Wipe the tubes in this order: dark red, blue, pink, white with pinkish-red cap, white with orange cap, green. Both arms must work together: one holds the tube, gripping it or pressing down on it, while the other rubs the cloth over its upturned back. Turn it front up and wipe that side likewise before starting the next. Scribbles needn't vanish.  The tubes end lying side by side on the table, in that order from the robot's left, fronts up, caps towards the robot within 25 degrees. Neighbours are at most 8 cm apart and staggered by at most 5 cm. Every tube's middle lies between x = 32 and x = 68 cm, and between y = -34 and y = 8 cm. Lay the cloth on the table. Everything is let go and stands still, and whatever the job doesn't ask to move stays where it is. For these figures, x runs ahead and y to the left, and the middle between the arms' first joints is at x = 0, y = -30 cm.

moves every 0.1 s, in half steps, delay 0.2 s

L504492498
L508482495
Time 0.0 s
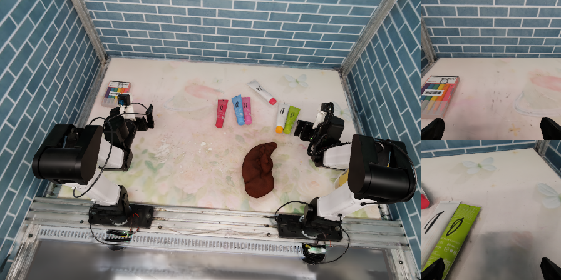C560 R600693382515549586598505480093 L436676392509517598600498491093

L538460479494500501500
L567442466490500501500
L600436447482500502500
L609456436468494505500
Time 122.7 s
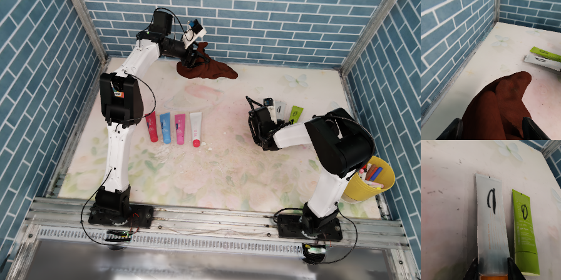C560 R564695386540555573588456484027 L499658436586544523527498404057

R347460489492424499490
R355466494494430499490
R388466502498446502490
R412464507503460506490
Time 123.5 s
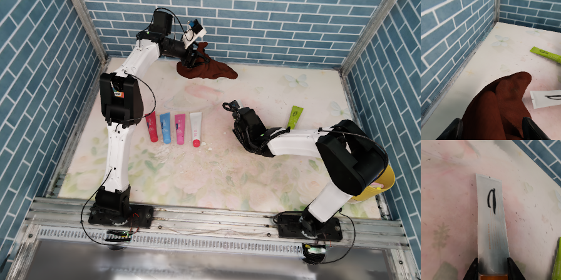C560 R537690382504561579583454531027 L499658436586544523527498404057

R465464515509492511490
R465466515509494511490
R471470513507494509490
R479478508507496507490
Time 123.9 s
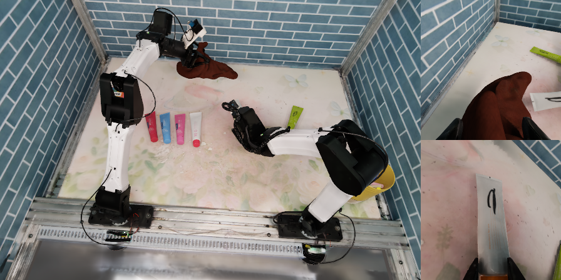C560 R535688383502560580583454533027 L499658436586544523527498404057

R490488505504498506490
R496494502
hold
hold
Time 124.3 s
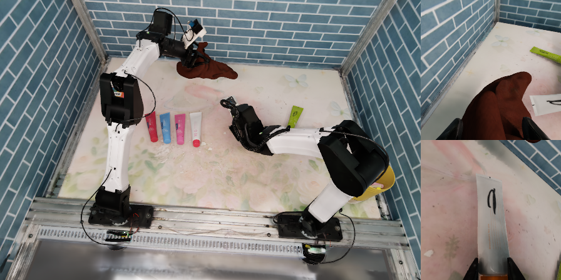C560 R532686384498558581584456533027 L499658436586544523527498404057

hold
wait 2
L517502483
L533502463
L568500422
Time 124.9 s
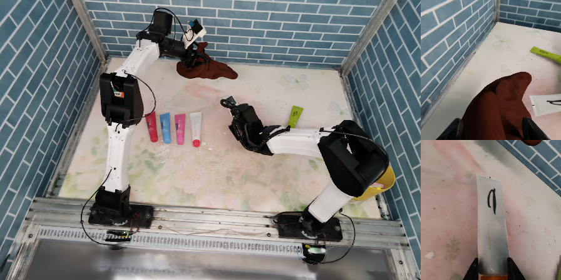C560 R532685384498558582584457533027 L499659435586545523527498404057

L601482393506500497490
L628482375512500495490
L632486380515498493490
L601516419515494493490
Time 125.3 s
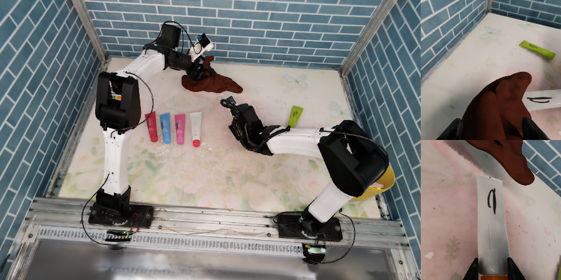C560 R532685384498558582584457533027 L510664417585549519526493404057

L570542454511490493490
L534544495509488493490
L510534517510488495490
R498494504 L499522538508490497490
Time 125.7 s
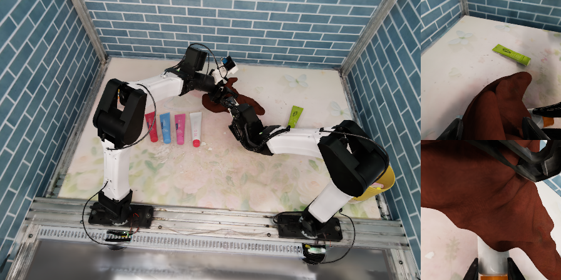C560 R532686383499559581583456534027 L525670401587546518523494403057

R496494504 L490526551506492499490
R498494504 L480534574502494502490
R498496502 L470542597
L471540585
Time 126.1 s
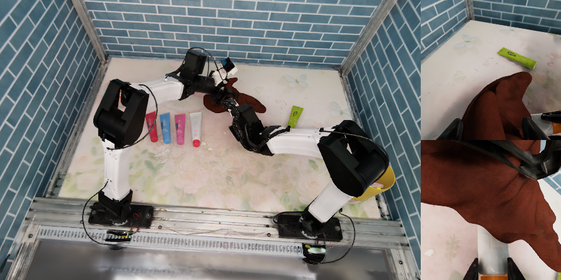C560 R532686384498558581584456533027 L524669405587543523526498404057

L479532554
R502504498 L504518496494506503490
R502504498 L522506456496508502490
R502504498 L532502429496508502490
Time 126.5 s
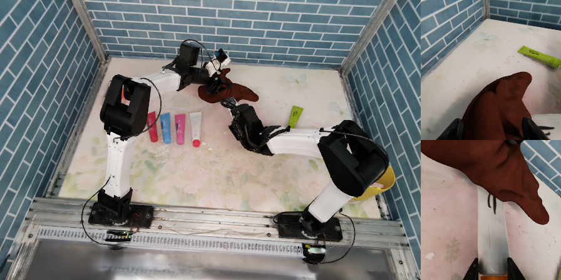C560 R532685384497557582584457533027 L519671417586544528531500405057

L538490408496506500490
R500496504 L536494429
R501494506 L527506460
R500496504 L500522520
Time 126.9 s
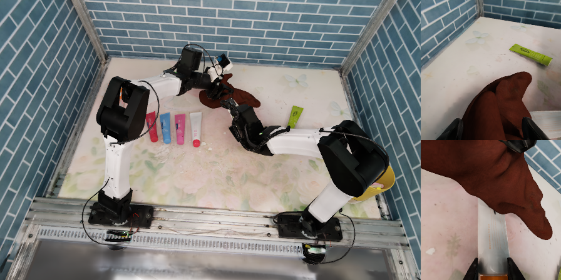C560 R532686383498559581583456534027 L523670406586545524527499404057

R500496504 L479534560
R502496504 L466532593
L457536612
R504504498496500500490 L460510598494502504490
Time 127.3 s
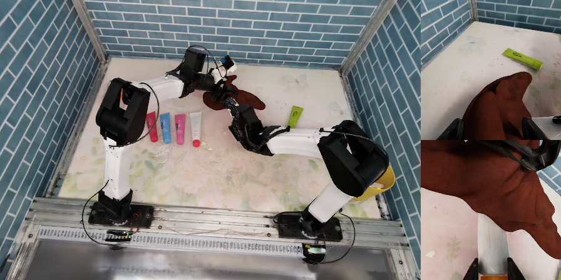C560 R532685384497557582584457533027 L523670411587543526528500404057

R502506498494500503490 L470482577494506503490
R500510496484500523490 L481458556492508503490
R497512494472500545490 L484454546490510503490
R496516494458502574490 L486484529486508503490
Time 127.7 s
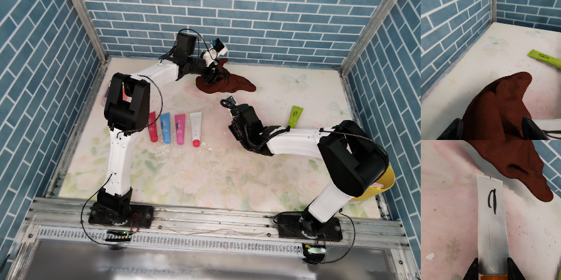C560 R531685384496558581584458534027 L517663429586542529531503405057

R487518493448504595490 L487518515482508506490
R477522486441504609490 L490552499479506508490
R466524479436502618490 L497558494480506506490
R460522475434502624490 L499552494486504503490
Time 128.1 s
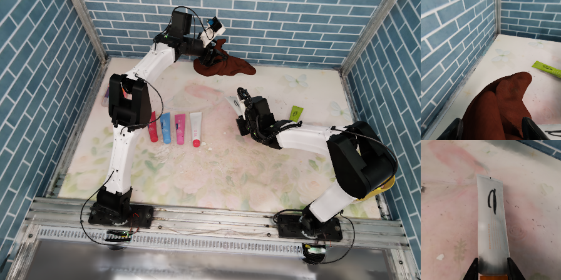C560 R535688386477567571595499532027 L515653434587541528530503405056

R458522474433504626490 L502540498490504503490
R457528470433504626490 L502538500492504501490
R459532463431504626490 L502536500492504501490
R461526467433508626490 L502532502494504501490
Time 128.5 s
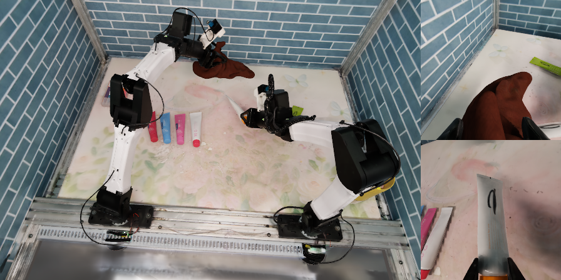C560 R534689387445560558580558516027 L514656433586544526529500404056

R464512473438510626490 L500524502
R468512475443510613490 L500510502
R476516472446508599490 L498494502
R482514471456502572490 L498484502
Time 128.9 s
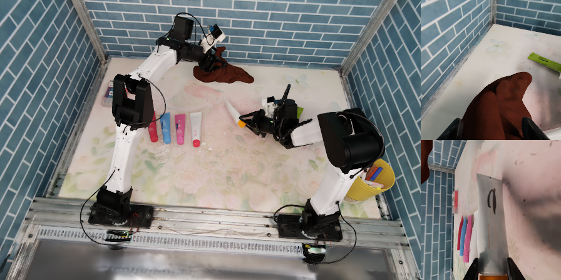C560 R531694386423534553535593490027 L515662433586546523528496404056

R487514471466498547490 L498486502
R491514471474494528520 L500490500
R496516472481494516520 L500492500
R496518474487492509515 L500494500
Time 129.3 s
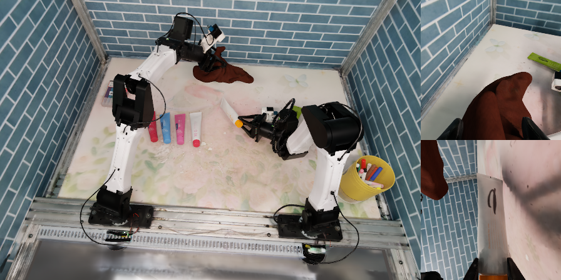C560 R529693385417518553506597476031 L515661433586545523527497404056

R498526474486492505500 L500494500
R498530474488492503500 L500494500
R498532476488494501500 L500494500
R500530478488494499500 L500494500
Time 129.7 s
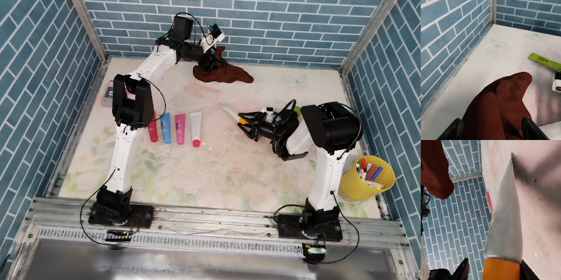C560 R528692385416516552503597475046 L515661433586545523527497404056

R501516486492496501500 L500494500
R499508494503494488500 L500494500
R500508496512492475500 L500494500
R500508496531486445500 L500494500
